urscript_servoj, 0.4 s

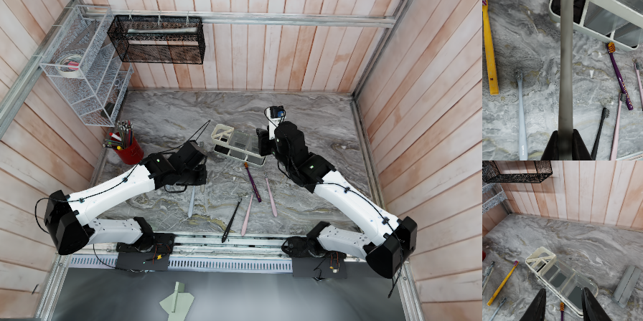R joints 41 61 56 -18 16 15, 299 -103 291, 84 38 -38, 36 -92 -14, 35. L joints -48 68 53 -48 -7 -47, 204 108 140, 39 -26 -88, -5 -96 26, 13. Camera -198 -47 961, 50 2 -87, 3 -100 0
servoj([0.7156, 1.0582, 0.9776, -0.3110, 0.2849, 0.2582]) # right
rq_move(160) # right
servoj([-0.8434, 1.1822, 0.9256, -0.8414, -0.1138, -0.8202]) # left
rq_move(220) # left

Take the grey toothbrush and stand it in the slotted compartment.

servoj([0.7498, 1.1879, 1.1597, -0.4041, 0.0999, 0.2661]) # right
rq_move(162) # right
servoj([-0.8651, 1.0637, 0.8844, -0.6722, -0.1488, -0.6684]) # left
rq_move(255) # left
